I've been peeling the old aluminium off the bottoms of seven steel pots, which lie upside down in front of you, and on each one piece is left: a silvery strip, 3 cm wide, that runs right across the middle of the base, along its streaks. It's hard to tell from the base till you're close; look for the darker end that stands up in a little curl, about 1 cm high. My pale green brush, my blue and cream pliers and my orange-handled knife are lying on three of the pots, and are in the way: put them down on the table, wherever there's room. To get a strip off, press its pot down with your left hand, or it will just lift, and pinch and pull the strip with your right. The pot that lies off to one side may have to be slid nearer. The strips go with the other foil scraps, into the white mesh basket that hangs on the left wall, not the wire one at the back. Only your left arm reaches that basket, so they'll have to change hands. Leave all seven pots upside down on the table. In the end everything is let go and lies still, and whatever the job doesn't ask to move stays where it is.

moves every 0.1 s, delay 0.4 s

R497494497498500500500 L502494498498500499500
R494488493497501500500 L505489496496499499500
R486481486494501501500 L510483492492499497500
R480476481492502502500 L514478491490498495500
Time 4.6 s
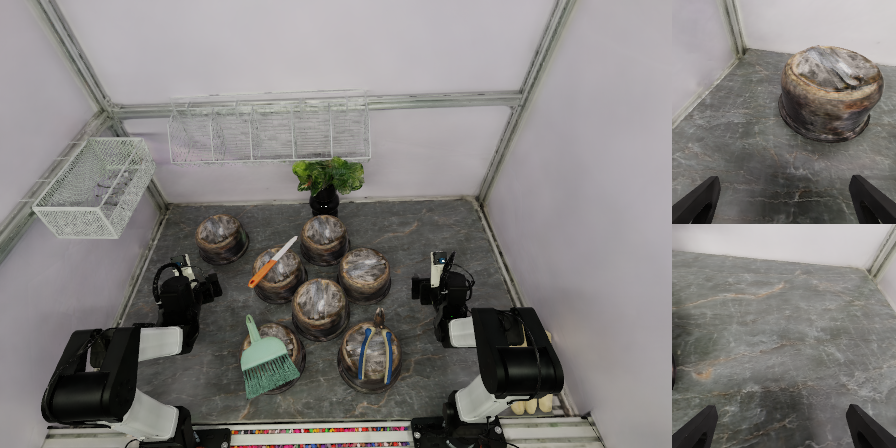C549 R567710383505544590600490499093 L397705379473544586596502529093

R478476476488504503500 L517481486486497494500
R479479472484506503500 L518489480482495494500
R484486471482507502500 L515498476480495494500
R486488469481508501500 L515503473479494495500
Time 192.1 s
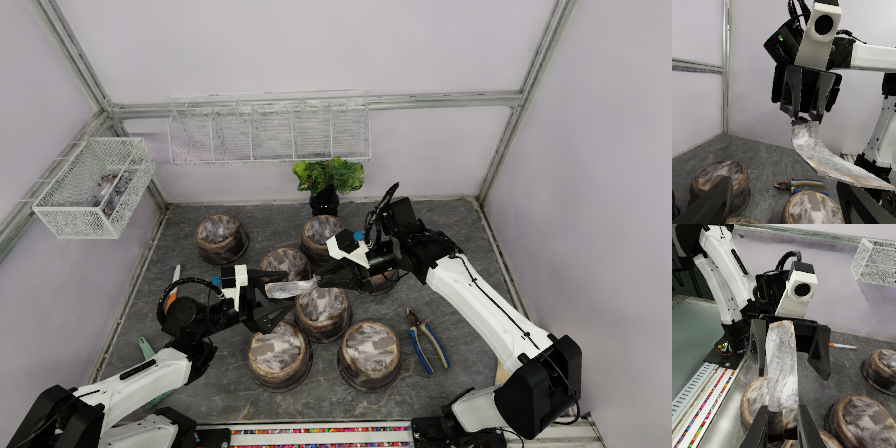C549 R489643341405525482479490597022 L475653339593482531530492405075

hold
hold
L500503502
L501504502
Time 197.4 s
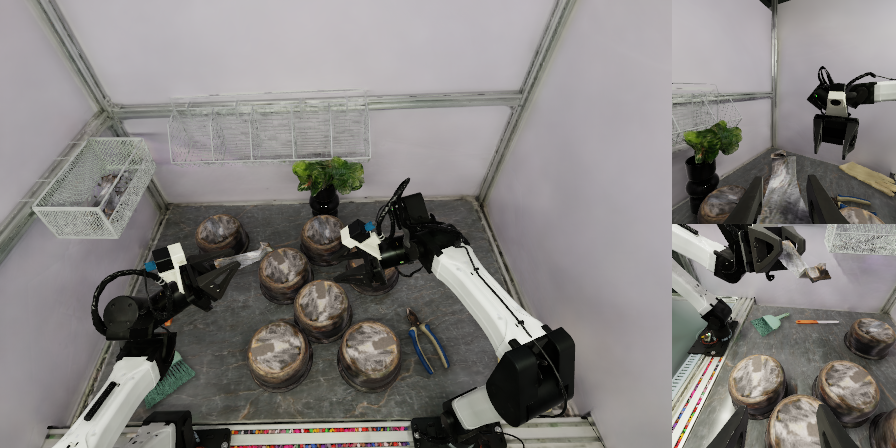C549 R497650352405532493492498600050 L449636347582479553554498416032

R513518522498506491500 L475490518493493502490
R516520526498508491500 L467486523493489503490
R513516522499506492500 L476490516495492502490
R513518521498506492500 L476491516495492502490
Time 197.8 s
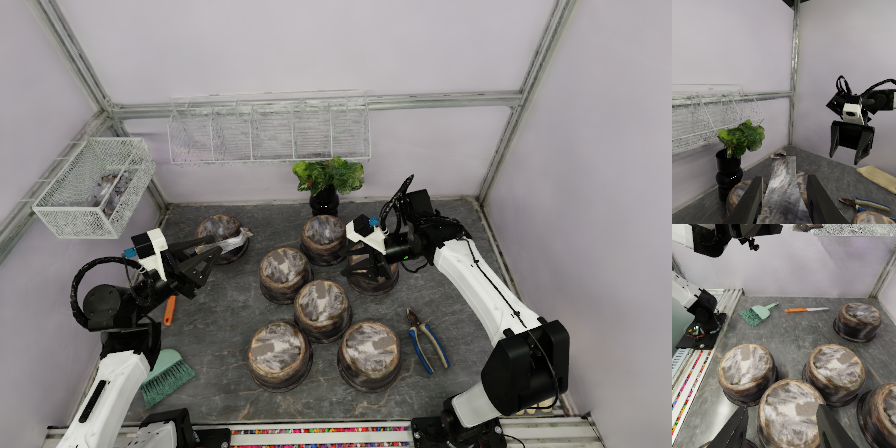C549 R501654358407537499499500600050 L440632352576482563563496423032

R514518523498507491500 L473491519494492502490
R517520527498508491500 L466485523495489503490
R514517522498506492500 L475488516496492503490
R514518521498506492500 L476490516496492503490
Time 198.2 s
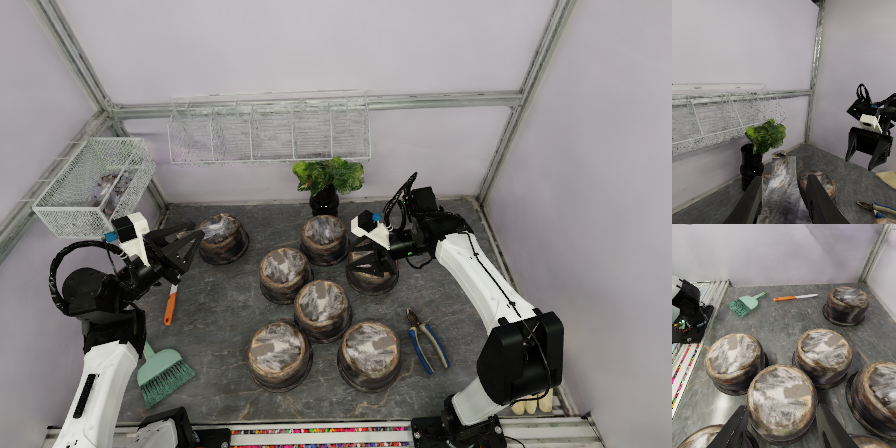C549 R505657364409542504505501600050 L430627358568486572572494430032

R514518522498506491500 L472490518495490502490
R517520526497508491500 L464486523495487502490
R514517522498506492500 L472490518496490502490
R515518521497506492500 L471490518496490502490
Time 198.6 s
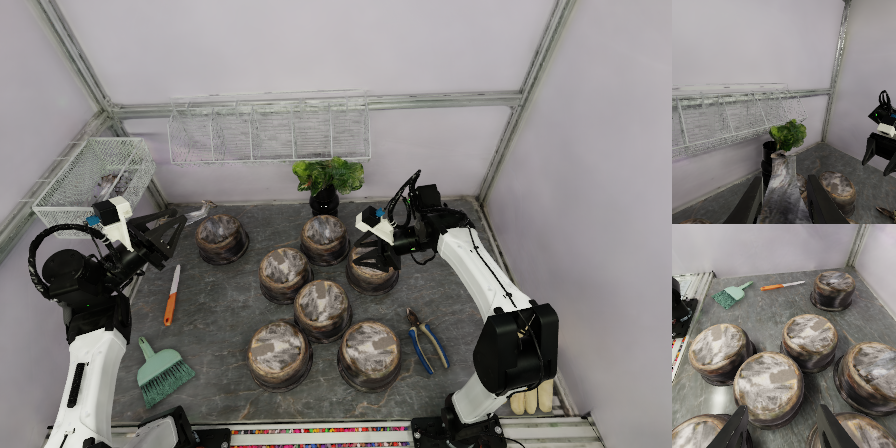C549 R509661370412546510513502599050 L421623363561491579578493438032

R515518523497507491500 L469489519495489502490
R518520526497508491500 L462485523495486502490
R515518521497507492500 L471489517497489502490
R515519521496507492500 L471491517496489502490
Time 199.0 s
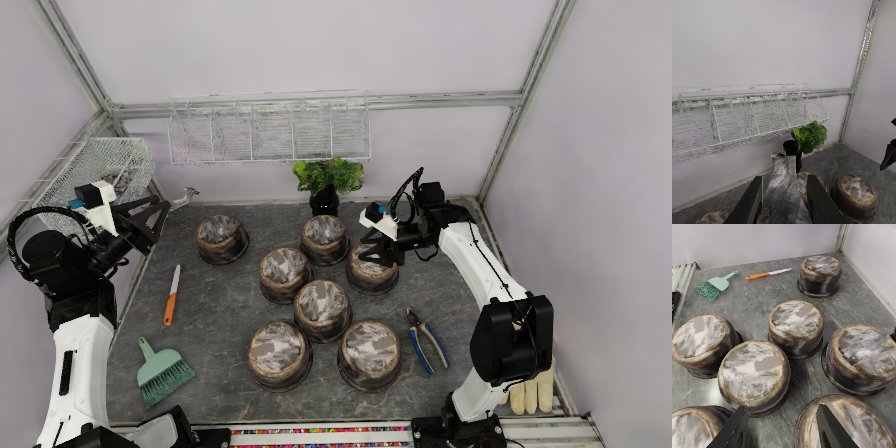C549 R513665376415551515519503598050 L413619369552495585585492447032

R516518524497508492500 L467491519495488502490
R518520528497509491500 L460485523495486503490
R516518523497507492500 L469490517497489502490
R516518524497507492500 L469494516496489502490
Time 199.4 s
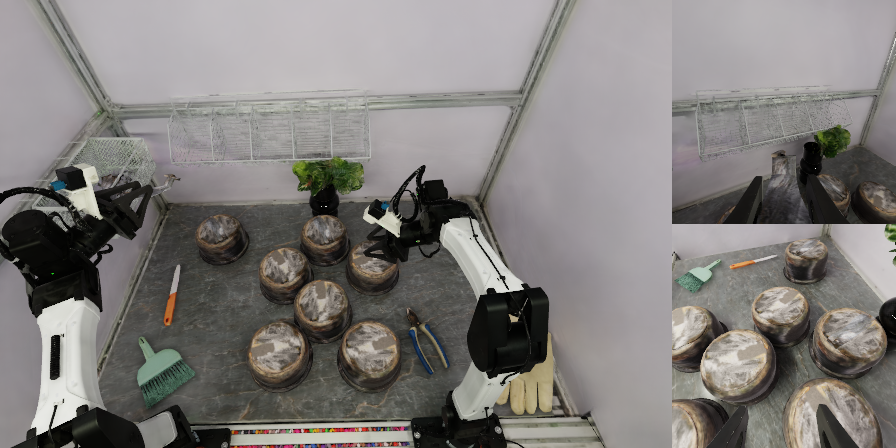C549 R517669381419556519525503597050 L403614375542499591590492458032

R516518526497508492500 L466495516495488502490
R519520528496509491500 L458489520495486503490
R516518522497507493500 L467493515497489502490
R516519523497508492500 L467497514496489502490
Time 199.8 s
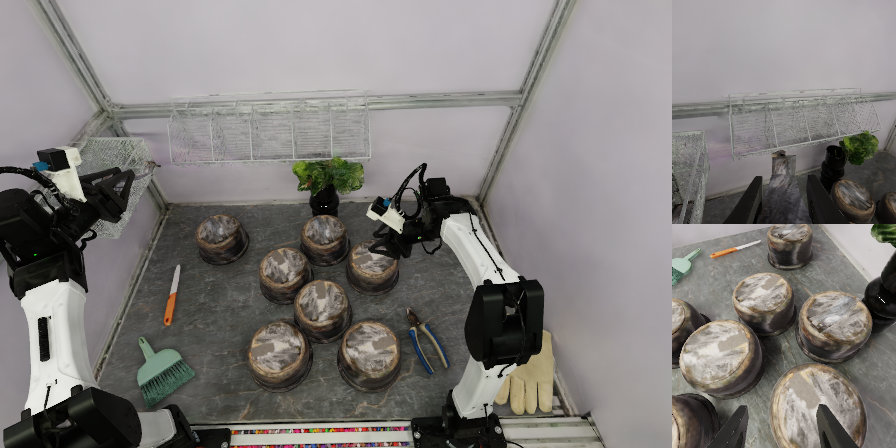C549 R521672386424560523531504595050 L394610380532502595595493468032

R518519524497508492500 L464498515495488502490
R520521529497509491500 L456493518496486503490
R517518524497507493500 L466496513497489502490
R518520524497508492500 L465500514496489502490
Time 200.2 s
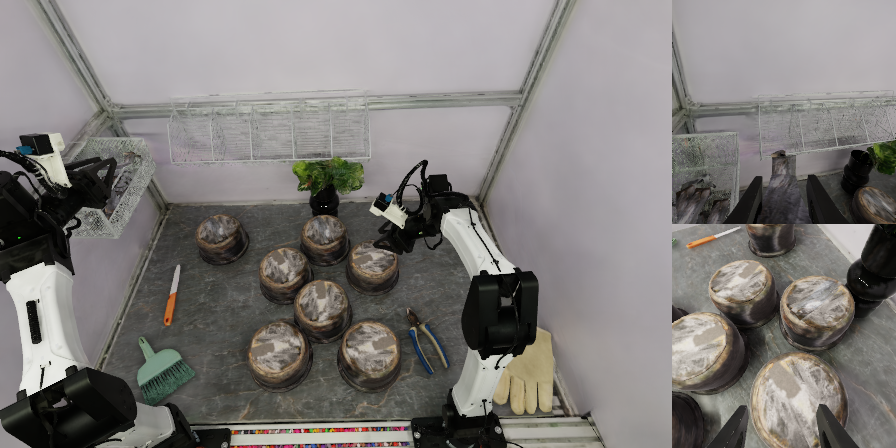C549 R525676392428565526538504593050 L384607385521506598598494480032

R518520525497509492500 L463500516495488502490
R520521529497509491500 L457497519496486503490
R523524532497511490500 L459510522492489502490
R525526534496511490500 L464523525489493501490
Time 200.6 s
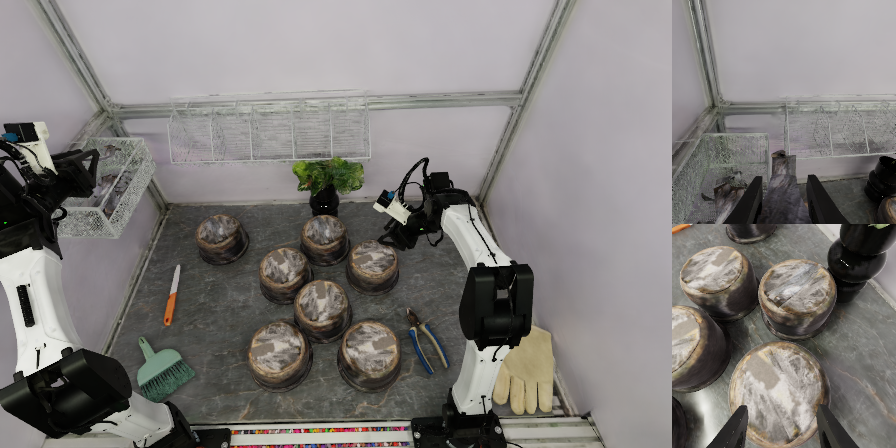C549 R529680398434569530545504589050 L373606390508511599600495493032

R524524530496510490500 L471528523488496501490
R524524529496510490500 L478536522487498500490
R522523525496510491500 L484537519487500500490
R520523522495509491500 L489533517489501500490
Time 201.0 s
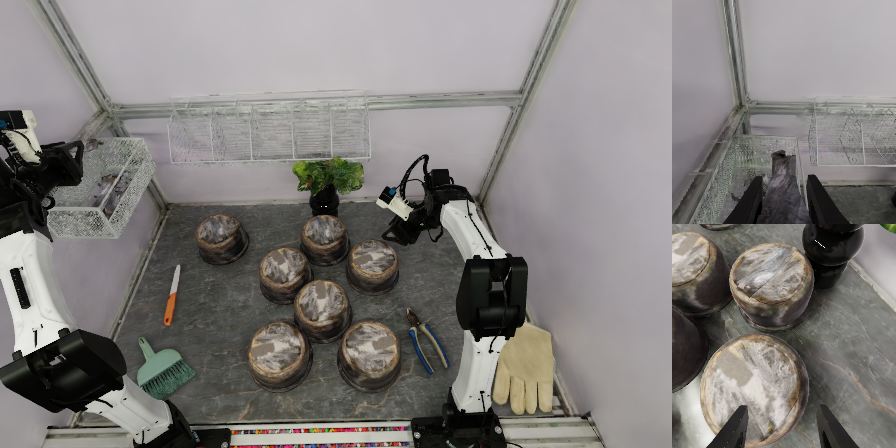C549 R534685406442574534552502585050 L361605397496515599600498504032

R518522519495508492500 L492528515491502501490
R514518512496506494500 L496525510493502500490
R511515505496504495500 L497520507495502501490
R508512502496503496500 L499516505497502501490
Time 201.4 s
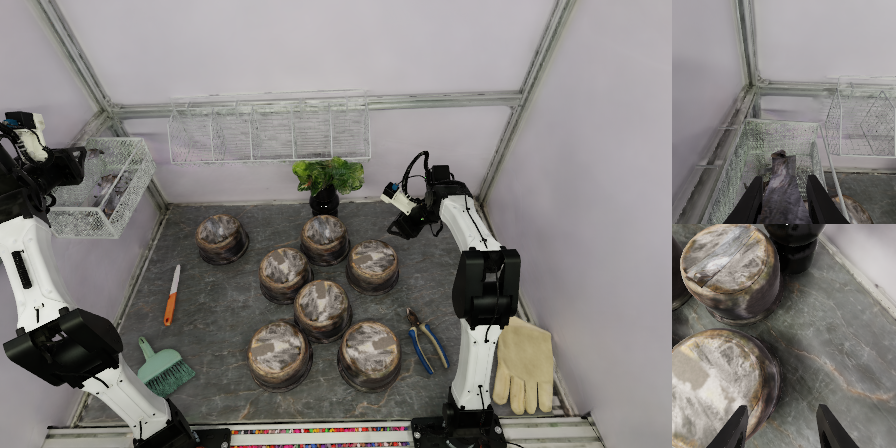C549 R539689414450578538559499581050 L355616403494528596600499507032

R507512502496502497500 L499516505
R506511502496502497500 L498518506497501500490
R506511502497501497500 L498513505
R505511501497501498500 L499506504
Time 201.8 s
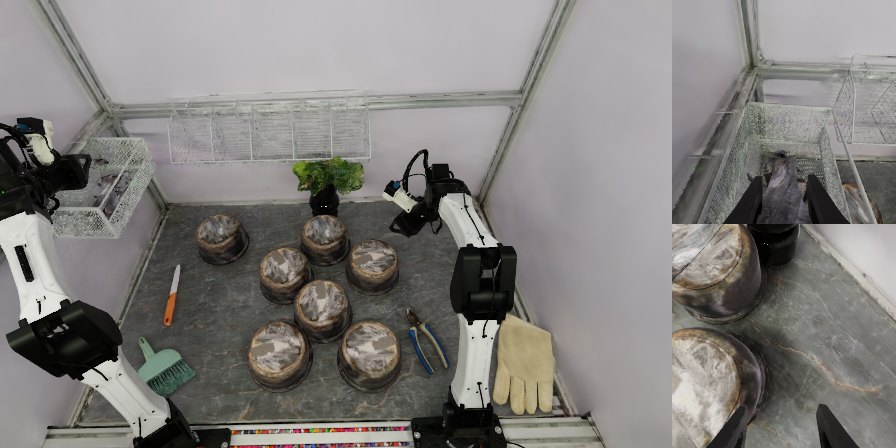C549 R541690417453579539562498578050 L354621405494533594600499506032

R504508500 L499509505500501501490
R502504500 L500503504
L501496503502502502490
R499498500 L501495503503502502490
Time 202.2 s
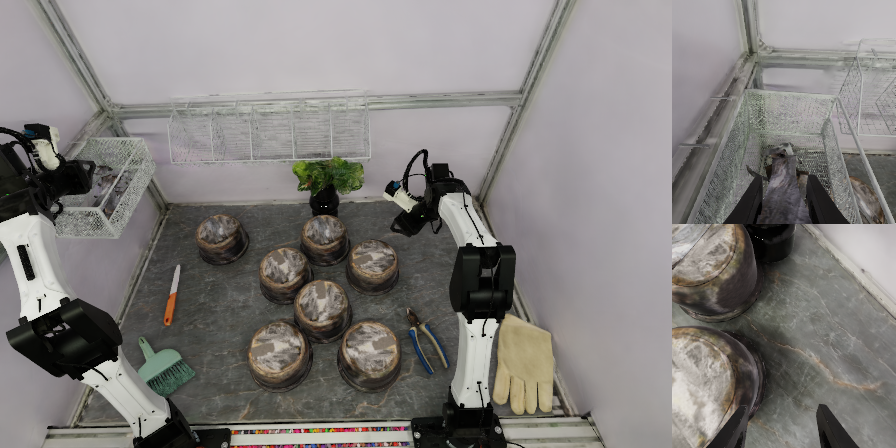C549 R542692417455581538563498578050 L353626405495537593600498506032

R499498500 L501495503503502502515
L501495503503502502515
L501495503503502502514
L502496503502502501500
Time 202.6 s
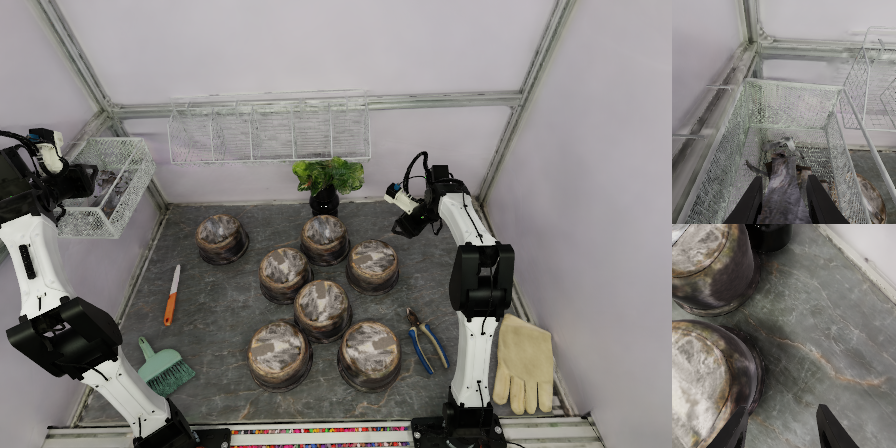C549 R543694417456582537564500577050 L353629405495539592600498507032

L502497502
L501499502
hold
hold
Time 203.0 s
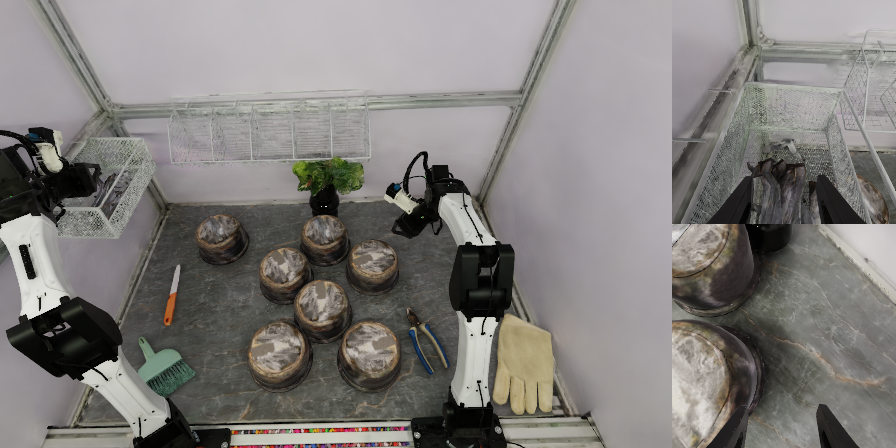C549 R543694417456582537564500577050 L352628406494538592600499506046

hold
hold
hold
L499502501
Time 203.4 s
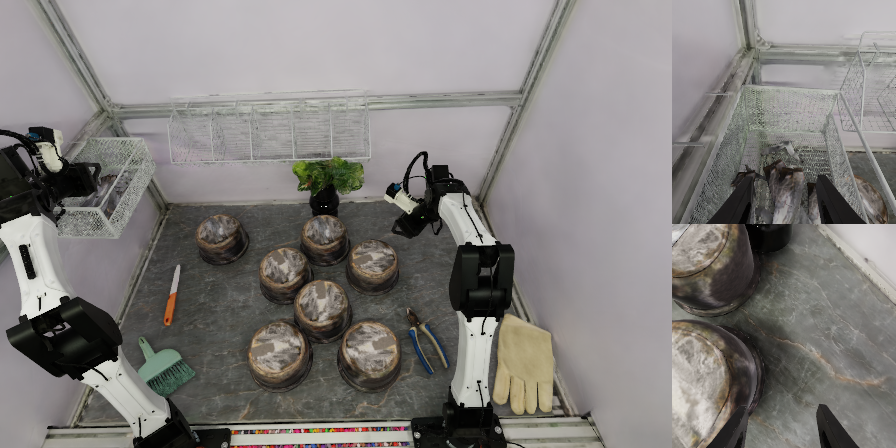C549 R543694417456582537564500577050 L353628406496537593600499505046

L500503500
hold
hold
hold
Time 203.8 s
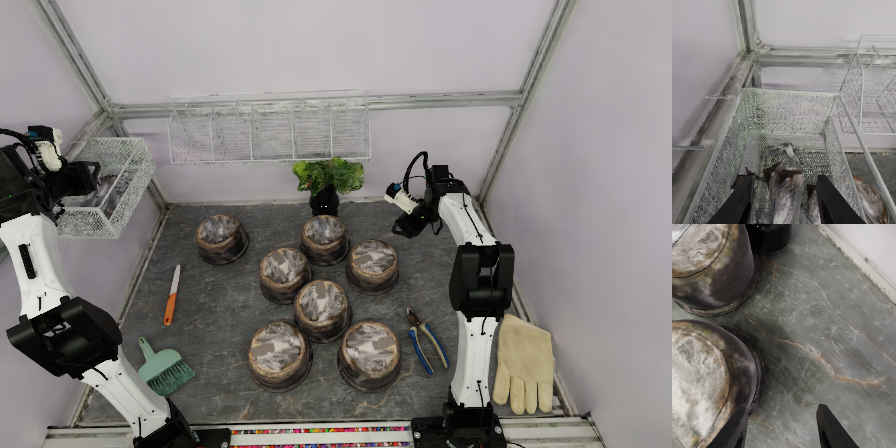C549 R543694417456582537564500577050 L353627406496537593600499505046

R498508500 L505487496502500500500
R497517499 L509473494504500499500
R497518499 L509471493505500499500
R498520499 L522476487501503497500
R497517502 L534492482496505493500
R497518502 L539496478494506492500
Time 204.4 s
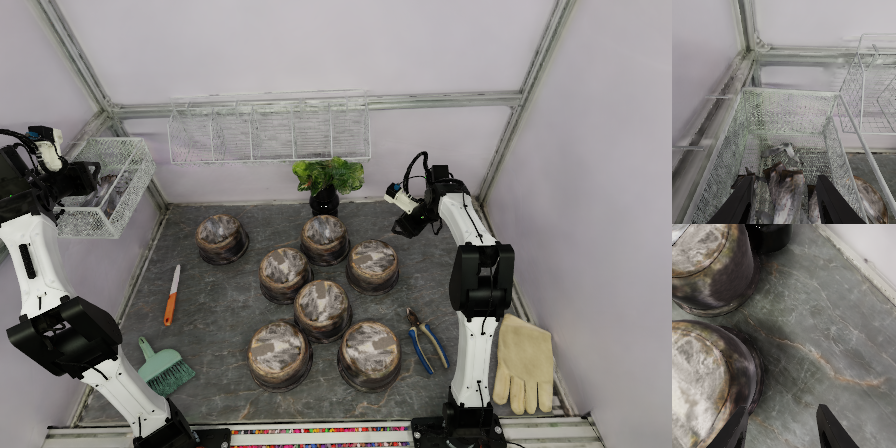C549 R543695417456582537563499577050 L353626406496536593600500505046

R496519501 L545492472493507492500
R495520502 L547491468493508492500
R494521501 L544496470492507492500
R490516496500499500500 L546500470491508491500
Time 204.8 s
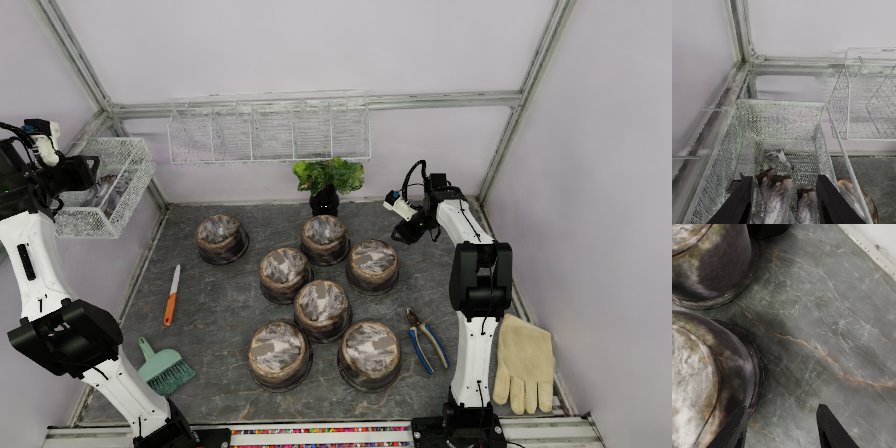C549 R543701417456582536563500577050 L357623405499536593600498502046

R486510492 L547504470490508490500
R485507490498499501500 L543506472490507490500
R483503486 L545510475490507490460
R479501479496499502500 L547513477489508489460
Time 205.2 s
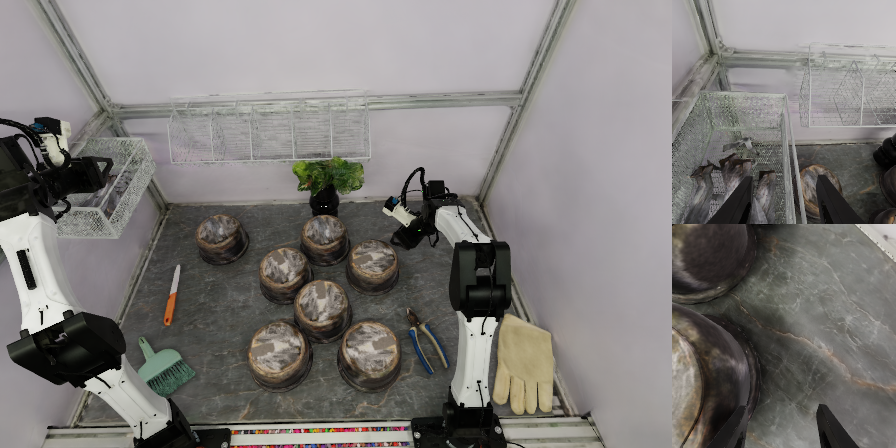C549 R543707416456582537563499577050 L371619398509540591600492494046

R478501477495498502500 L540512480490507491476
R475502475494498503500 L538516486490507491500
R476502474494498503500 L537522490490507491500
R479502475494499503500 L535522492491506491500
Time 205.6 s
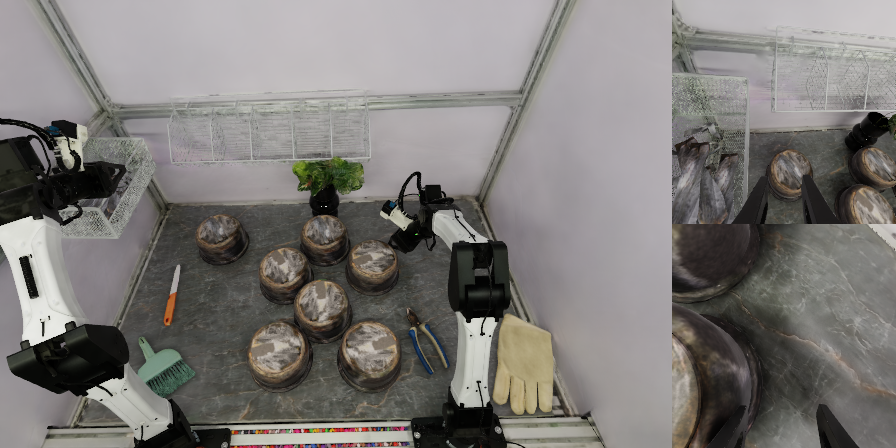C549 R541708415456581538563498577050 L383621393519546587598484487002

R480502477494498502500 L536523495491506491500
R482501479495499502500 L534521497492506491500
R484502480495499502500 L532518499494506492500
R486502482495499502500 L533518501495507492500
